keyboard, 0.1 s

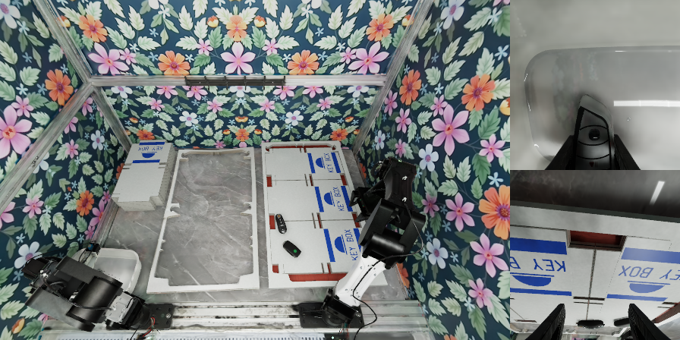R 367 784 419, -29 96 -1, 11 2 -99, 61. L -562 889 210, -12 96 24, 99 14 -6, 37. Camera 916, 0 79 62, 100 0 0

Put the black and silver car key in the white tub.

R> x1 L> x24
